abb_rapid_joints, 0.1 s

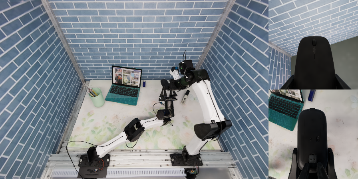R joints 10 98 121 -82 -10 4, 369 -206 318, 45 27 -85, 21 -96 -19, 13. L joints -64 168 146 82 -50 -111, 385 -197 290, 83 4 55, -20 95 22, 57. Camera -146 39 892, 66 0 -75, -1 -100 0
T_ROB_R: MoveAbsJ [10.4,97.9,120.9,-82.4,-9.8,3.8], vmax, fine, tool0;
T_ROB_R: g_MoveTo 13.4;
T_ROB_L: MoveAbsJ [-64.2,168.0,145.9,81.9,-50.4,-111.5], vmax, fine, tool0;
T_ROB_L: g_MoveTo 56.7;

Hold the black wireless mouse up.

T_ROB_R: MoveAbsJ [10.7,97.6,120.2,-81.4,-9.5,4.2], vmax, fine, tool0;
T_ROB_R: g_MoveTo 8.5;
T_ROB_L: MoveAbsJ [-64.2,167.0,143.9,82.7,-50.1,-111.7], vmax, fine, tool0;
T_ROB_L: g_MoveTo 39.8;
